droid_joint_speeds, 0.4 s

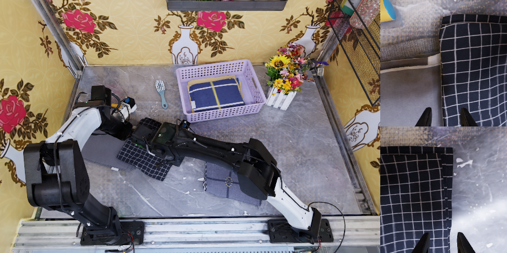R joints 65 136 122 -69 17 92, 258 111 65, 33 -5 -94, -48 -87 -12, 31. L joints 4 96 63 -44 13 29, 344 289 74, 25 -20 -95, -46 -88 6, 32. Camera -86 44 839, 51 0 -86, -1 -100 -1

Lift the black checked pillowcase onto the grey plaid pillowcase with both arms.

[0.00, 0.01, 0.02, -0.02, 0.01, 0.01, 0.65, 0.00, 0.00, 0.00, 0.00, 0.00, 0.00, 0.64]
